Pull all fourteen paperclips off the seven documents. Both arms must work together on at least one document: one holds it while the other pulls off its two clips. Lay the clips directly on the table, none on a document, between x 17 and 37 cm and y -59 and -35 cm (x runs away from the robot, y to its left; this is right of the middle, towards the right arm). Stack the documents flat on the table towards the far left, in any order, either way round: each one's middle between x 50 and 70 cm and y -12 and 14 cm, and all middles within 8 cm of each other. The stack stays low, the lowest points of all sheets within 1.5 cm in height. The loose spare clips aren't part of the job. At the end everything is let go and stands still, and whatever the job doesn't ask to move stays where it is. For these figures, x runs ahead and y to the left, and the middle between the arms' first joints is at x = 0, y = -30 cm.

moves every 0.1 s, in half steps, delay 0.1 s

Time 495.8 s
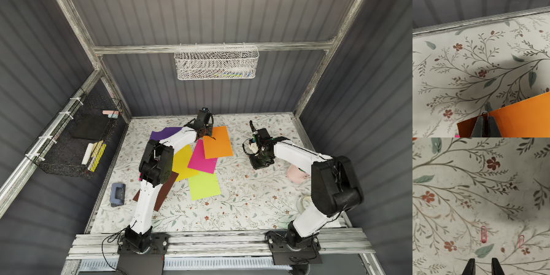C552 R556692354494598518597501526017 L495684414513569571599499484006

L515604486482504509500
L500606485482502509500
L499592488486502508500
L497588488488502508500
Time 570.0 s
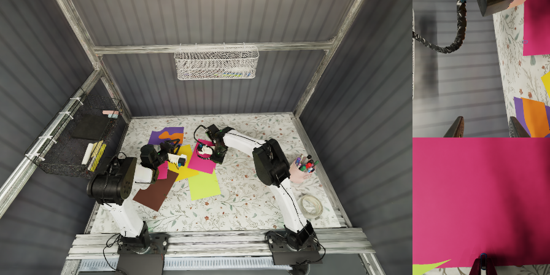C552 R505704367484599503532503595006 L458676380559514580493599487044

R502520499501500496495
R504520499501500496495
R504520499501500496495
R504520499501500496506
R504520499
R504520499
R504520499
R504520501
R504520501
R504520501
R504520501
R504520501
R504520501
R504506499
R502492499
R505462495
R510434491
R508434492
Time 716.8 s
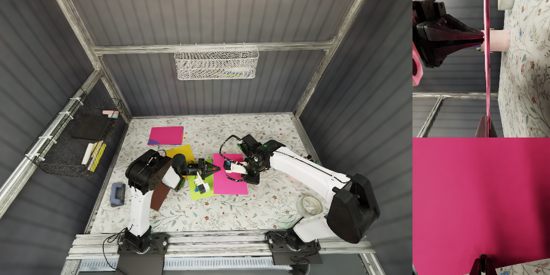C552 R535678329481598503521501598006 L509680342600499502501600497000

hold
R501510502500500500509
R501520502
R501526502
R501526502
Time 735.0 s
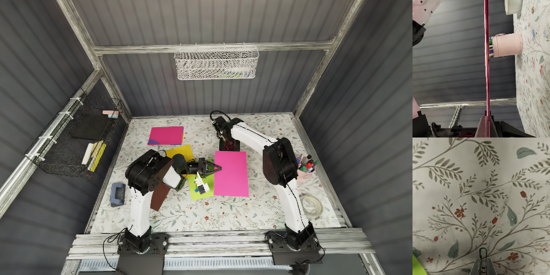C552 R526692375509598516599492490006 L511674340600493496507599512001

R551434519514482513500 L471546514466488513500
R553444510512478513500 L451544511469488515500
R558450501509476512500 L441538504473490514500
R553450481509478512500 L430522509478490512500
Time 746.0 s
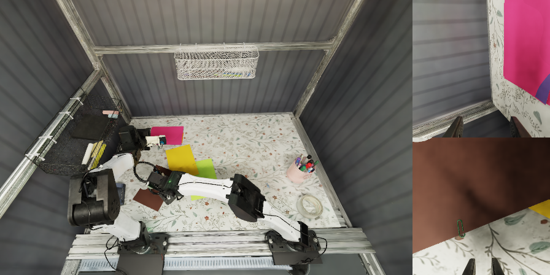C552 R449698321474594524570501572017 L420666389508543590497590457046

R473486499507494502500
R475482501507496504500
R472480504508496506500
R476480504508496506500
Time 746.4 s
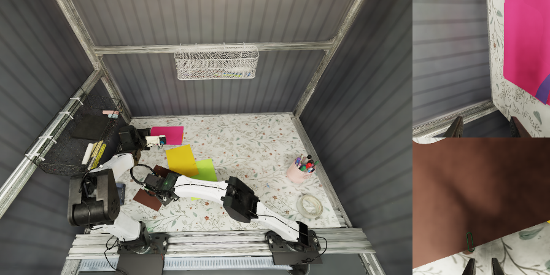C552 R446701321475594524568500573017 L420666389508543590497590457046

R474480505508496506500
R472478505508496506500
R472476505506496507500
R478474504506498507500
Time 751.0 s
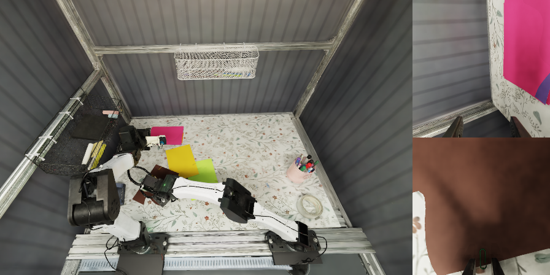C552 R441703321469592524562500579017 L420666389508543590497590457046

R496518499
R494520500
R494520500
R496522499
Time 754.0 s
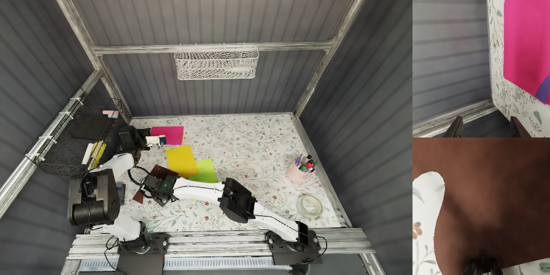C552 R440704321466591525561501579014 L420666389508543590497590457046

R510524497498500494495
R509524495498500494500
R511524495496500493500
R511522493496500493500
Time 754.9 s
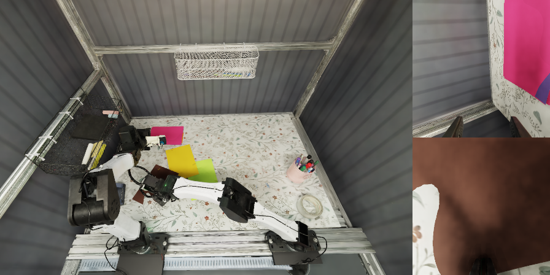C552 R439704322466591525561502579006 L420666389508543590497590457046

R511520493498500492506
R511520493496500493500
R511520495496500493500
R511520493498500492500
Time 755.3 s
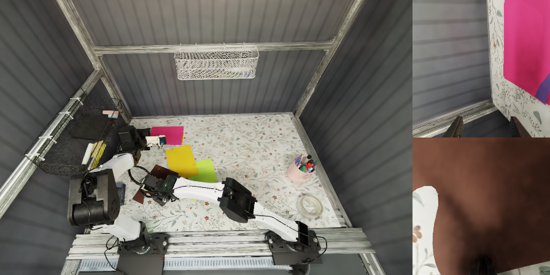C552 R439704322466591525561502579006 L420666389508543590497590457046

R511520493498500492500
R511520493498500492500
R511522493496500493500
R511520493496500493500
R511520493498500492500
R511520493498500492500
R511520493496500493500
R511520493496500493500
R507508496498500492500
R504494499498500492500
R510466499498498494500
R516438500498496494500
R535414501499494496500
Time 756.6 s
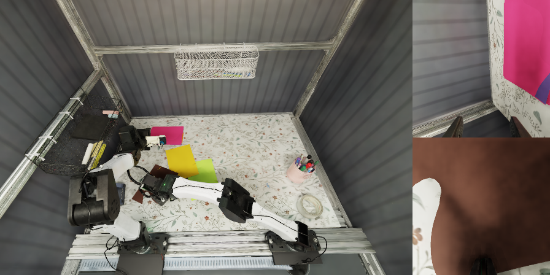C552 R439704322467591524561501579006 L420666389508543590497590457046

R547388504499492498500
R542390503500494500500
R552384507504494505500
R556388507505492509500
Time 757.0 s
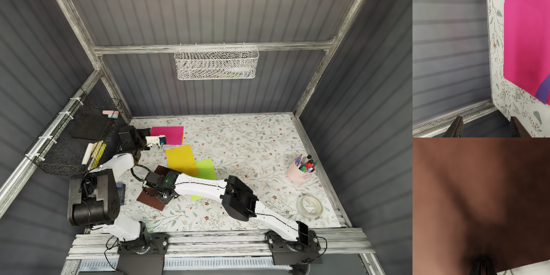C552 R445702322472594520559501581006 L420666389508543590497590457046

R571392508505490511500 L520504488501510498500
R566386513507488519500 L537506477505520495500
R544392515510490522500 L541506476505522495500
R538396517511490524500 L553500475509528493500
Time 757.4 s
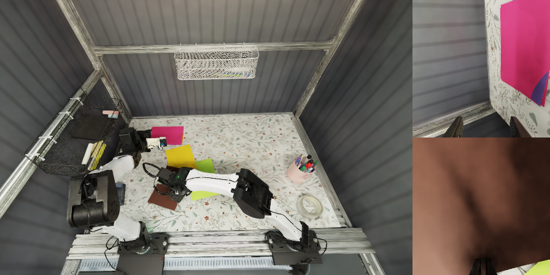C552 R461699322477596516556500583006 L422668387511544589497590457046

R536398517511488524500 L562496475511532493500
R556402514510486522500 L570500468512538492500
R533402516510490522500 L556496478509530495500
R534402518512490522500 L558496478511532495500
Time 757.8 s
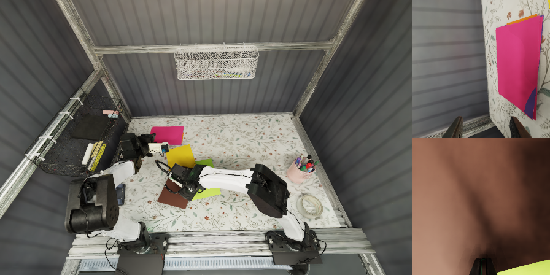C552 R472697323475596514552501585006 L428670382523540588496591459046

R536406517512488522500 L560494475511534495500
R561412512511488518500 L570500466512538492500
R542414511509490518500 L557498474509532495500
R542412516512490520500 L559496473511532495506
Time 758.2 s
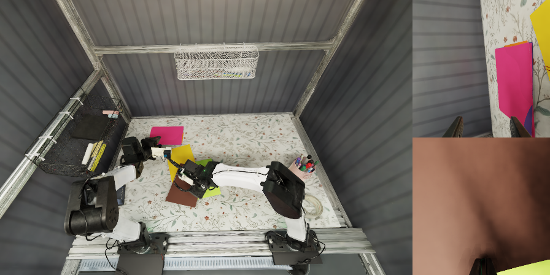C552 R483694324473595513549502587006 L435671378536536586495593463046

R545416514512488520500 L562494470511534495506
R565422511511486518500 L571500464512538492500
R545422513511488518500 L557500472509532495500
R543422513511488518500 L556500470511532495500
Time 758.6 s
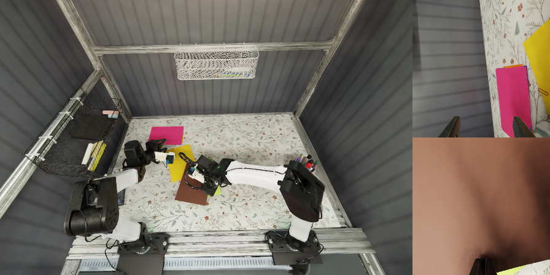C552 R494691326471595512546502589006 L443671373548532582493594467051

R548426510511486516500 L560502469511534495500
R568430506510484514500 L568510461509538493500
R550430507510488514500 L556508468507532494500
R552432507510486514500 L554512469507532494500
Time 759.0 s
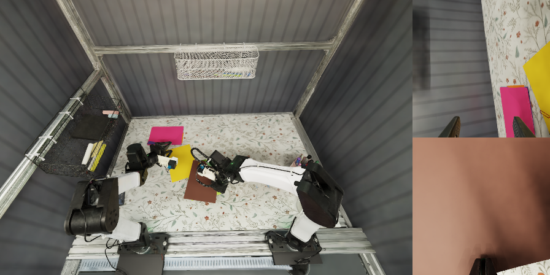C552 R504688328468594512542503591006 L450671369560526576492596473051

R559438503509484512500 L557518466505532495500
R576440498507484511500 L567524459504536493500
R558440501507488511500 L553520467503530495500
R556440499509486510500 L551518467504530493500
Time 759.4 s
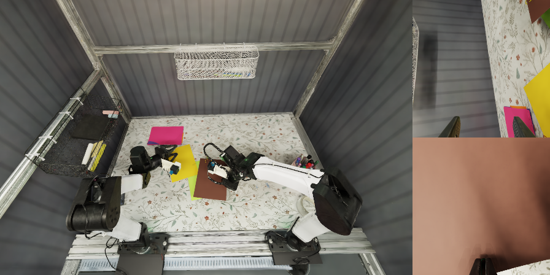C552 R515686329466594511539503592006 L458672364571521568492597478051

R562446498508482508500 L555516466504532493500
R579448493506482507500 L565522457504536493500
R561448496507486509500 L551520465502530493500
R554448491508484508500 L555518460504534493505
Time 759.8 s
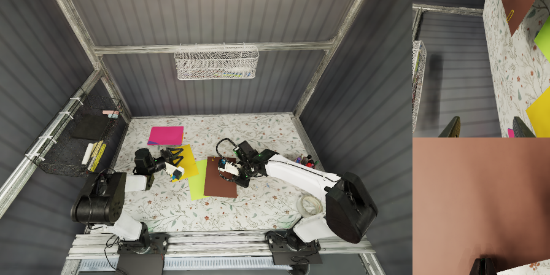C552 R527684331465593510536504593006 L465673360580517558492598483051

R553452490506482507500 L564518455506538490505
R546454487506484507500 L563520456502536491500
R530456488508488506500 L567522450504540491500
R508458483508488506500 L569518448505542488500
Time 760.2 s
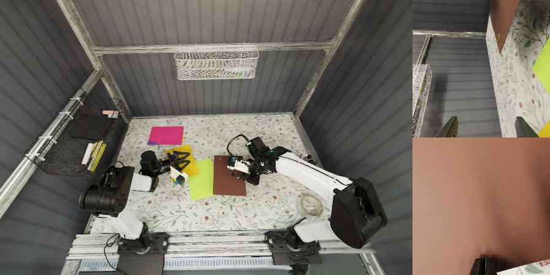C552 R535682332464593508532504595006 L474675355588511545493599488056

R497460482506490507500 L560518454504536491500
R496460486506494507500 L566518455504540491500
R495460491508496508500 L571512456508542490500
R495460491508498508500 L557514466506536490500
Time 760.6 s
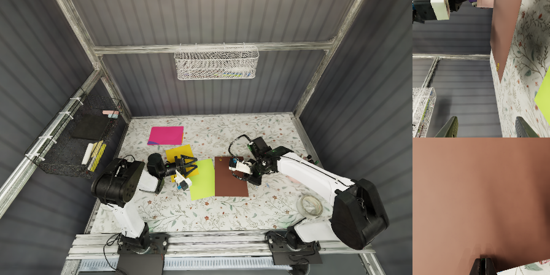C552 R536682331464593507529504596006 L484677348596506529496600492056

R496464495508498506500 L562514469506538490500
R497474497505498505500 L565510472508540490500
R496486499 L550510480506532492500
R496492501 L553512481501522496500
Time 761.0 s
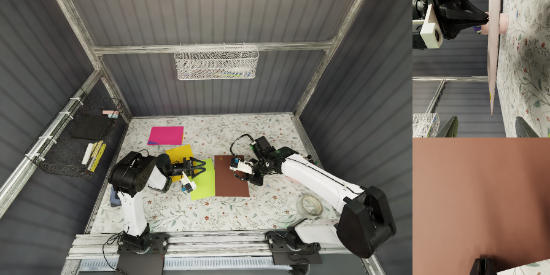C552 R536678330462592509528503596006 L494678344599500510501600498056

R495492505 L546512487498512499500
R495492505 L549514497496508499500
R495492505 L539520500492504502500
R497496503 L531524506490500503500
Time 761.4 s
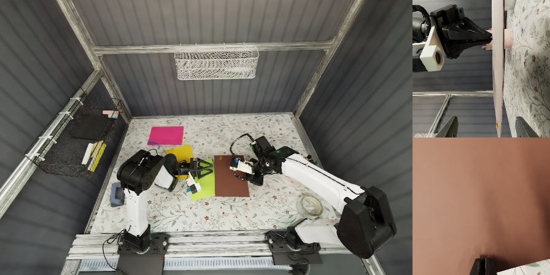C552 R536678330461592509528503596006 L501676341600497501503600502056

L527524507490498503500
L527526509488498503500
L525528508489498505500
L523528508489496505500
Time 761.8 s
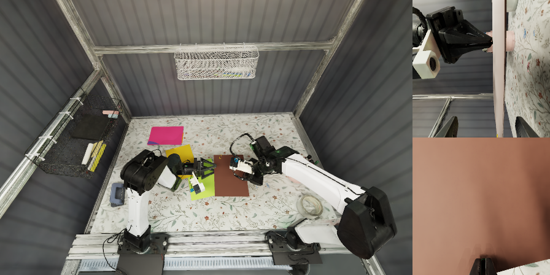C552 R536677330461592509527502596006 L505676341600496500504600502056

L524528510489496505500
L524528510489496505500
L519530509489498505500
L513532509489498505500
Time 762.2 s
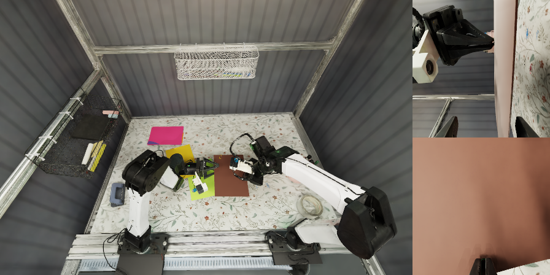C552 R536677330461592509527502596006 L508676341600496500504600503056

L508532508489498505500
L506532507489498505500
L506528507489498505500
L505528505489498505500
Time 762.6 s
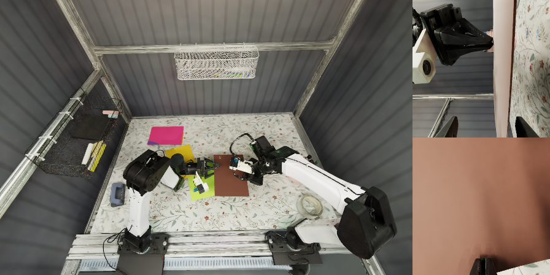C552 R536677330461592509527502596006 L509676342600496501504600502056

L505524505491498505500
L503516503493500504500
L501508502
hold
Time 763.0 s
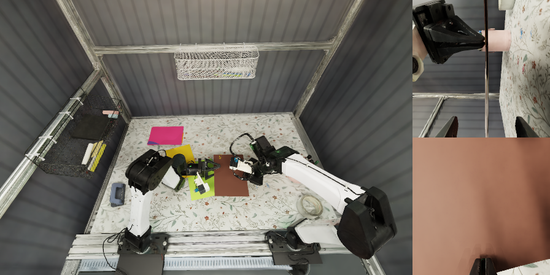C552 R536677330461592509527502596006 L509679342600498502502600498056

hold
hold
hold
L499500498502500499460
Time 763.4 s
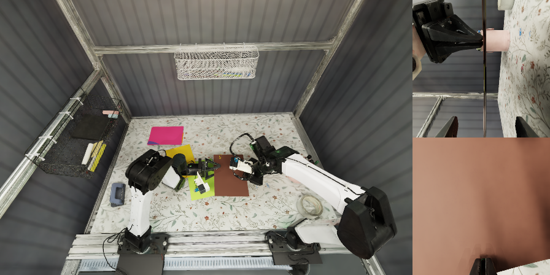C552 R536677330461592509527502596006 L509680342600499502501600497056

L499498498502500499460
L499498498502500499462
L499498498502500499484
L499500498
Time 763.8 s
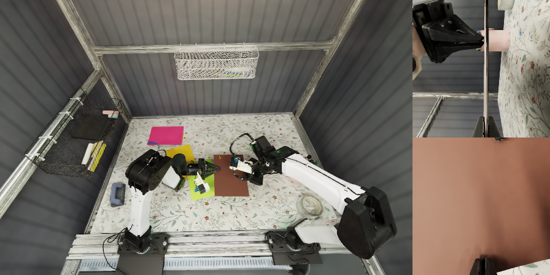C552 R536677330461592509527502596006 L509680342600499502501600497002

hold
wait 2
R502510499500500500509
R502522499
R502528499
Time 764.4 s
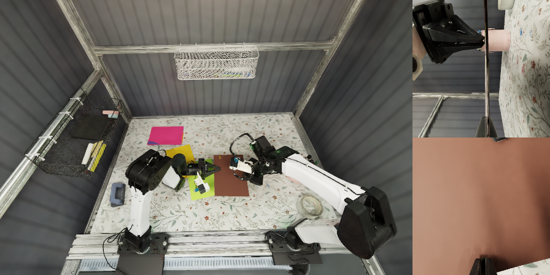C552 R536677330461591510527502596007 L509680342600498502502600498000

R502530499
R512524497496502495506 L501494502
R519518495496502493500 L501490502
R529516492495502489500 L501488502
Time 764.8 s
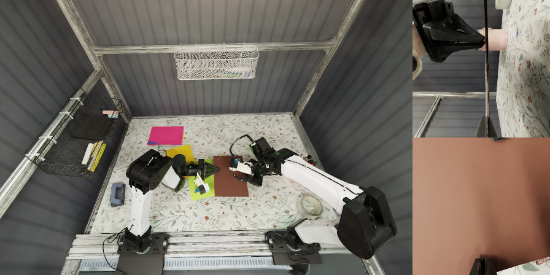C552 R535679330460591510527501596007 L509681342600500503501600497000

R539516489494500487500 L501488502
R549516482494500487500 L501488502
R561516481494500487500 L501490502
R577520477492502488500 L500492500
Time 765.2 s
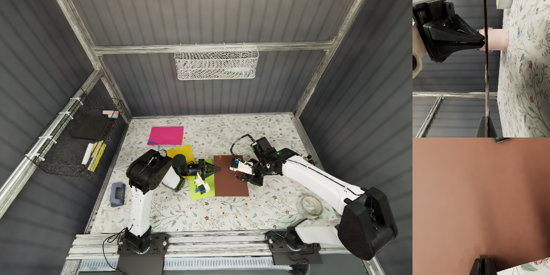C552 R536678330459591511526500597007 L510680342600499502501600498000

R588526474491504484500 L497496497
R595542499489518482500 L493500498
R589554521489528484500 L493500498
R566560544489534491500
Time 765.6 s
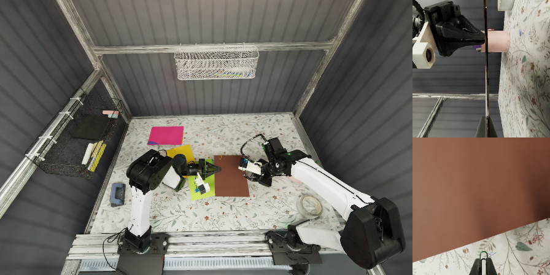C552 R547679331461591513532500595007 L510680342600498501502600497000

R552558562493536496500
R539548560498534499500
R538546562500540500500
R537544567501546502500 L502502501
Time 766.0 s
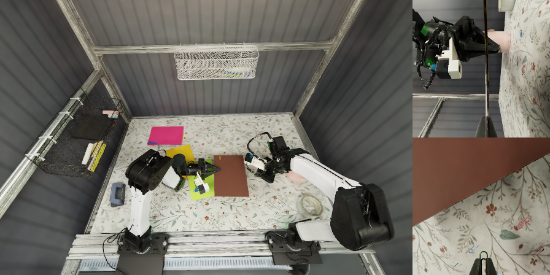C552 R554686339465592517548502588007 L509679342600498501502600497000

R536546556498554499500 L502504501
R531546545495558497500 L502504501
R526538534495560497500
R527538530495562497500
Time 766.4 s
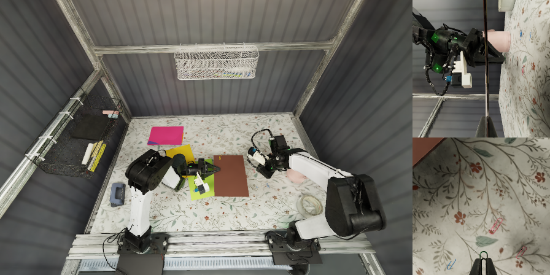C552 R558691348470592525567502574007 L509679342600498501502600497000

R526540526495562497500
R523542523495562495500
R521542523495562495500
R523540523495560495500
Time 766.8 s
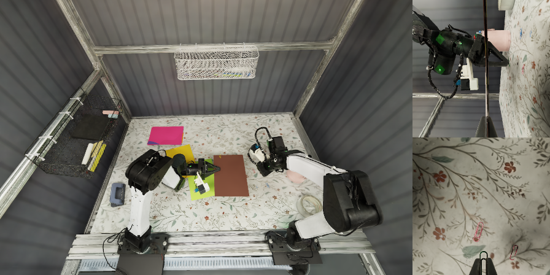C552 R560695352478592531585502553007 L509679342600498501502600498000

R521532517495546497500
R520532513495538497500
R517530510497530497500
R514530506497524497500
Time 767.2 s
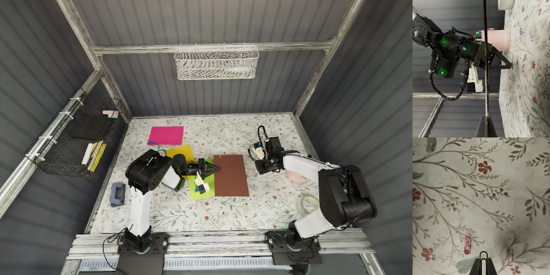C552 R562698355485593534594503534007 L509679342600498502502600498000

R511530503496516495500
R510534499496510495500
R510538497496508495500
R509536495496506495500
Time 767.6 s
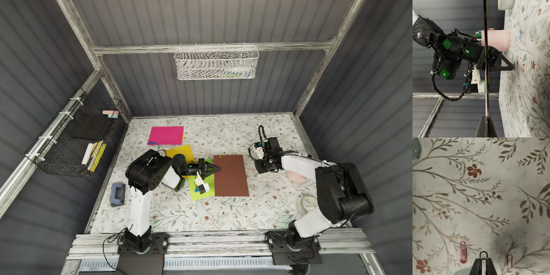C552 R562700356487593535596503528007 L509679342600498502502600498000

R509528495497504497500
R508520498
R510518497
R509518495497504497500
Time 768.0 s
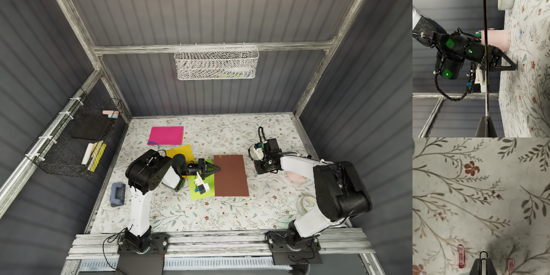C552 R562701356487593535596503527007 L509679342600498502502600498000

R509520493496502495500
R509518493495502495500
R507512496
R504504499
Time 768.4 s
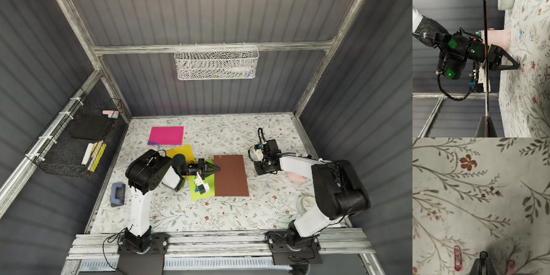C552 R563703355489594533596502526007 L509679342600498502502600498000

hold
hold
hold
hold
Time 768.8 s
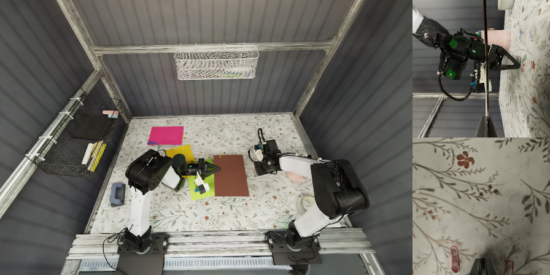C552 R563704355490594533597502526007 L509679342600498502502600498000

R501498502500500500514
R501498502500502500511
R501498502500500500506
hold
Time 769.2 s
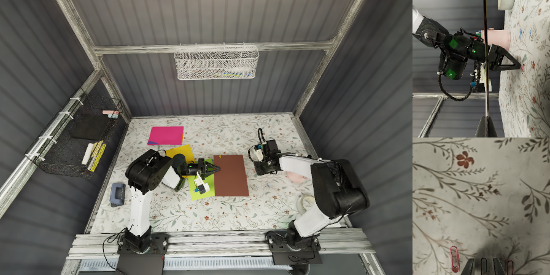C552 R563704355490594533597501526018 L509679342600498502502600498000

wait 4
R497464503501504502500
R495430504498506501500
R486388508496518501500
R475360509494528500500
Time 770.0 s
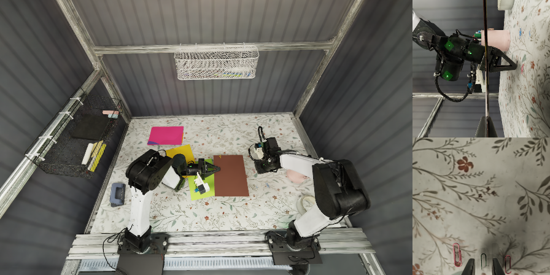C552 R563699357490594532597502524018 L509680342600498502502600498000

R463360500487536499500
R463378485479540498500
R455420473476538496500
R447460467474534495500
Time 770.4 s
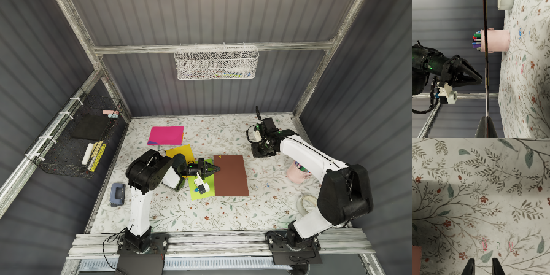C552 R555674363492593535599504511018 L509680342600498502502600498000

R451494464476526494500
R445506472479524493500
R439506483486522495500
R425504492491520496500
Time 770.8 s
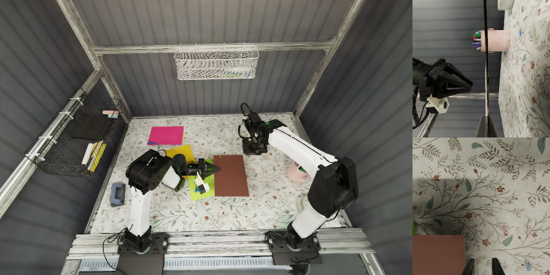C552 R544670361497596526600503500018 L509680342600498502502600498000

R446504492493516496500
R446504494495516495500
R443502497495518495500
R425504498495518495500
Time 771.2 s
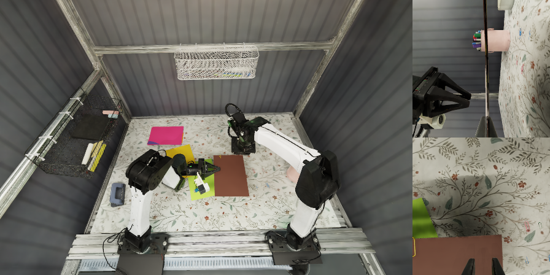C552 R533671361498597523600503494018 L509680342600498502502600498000

R443506495496514495500
R452510492495514495500
R464510491494514493500
R460508497496512495500
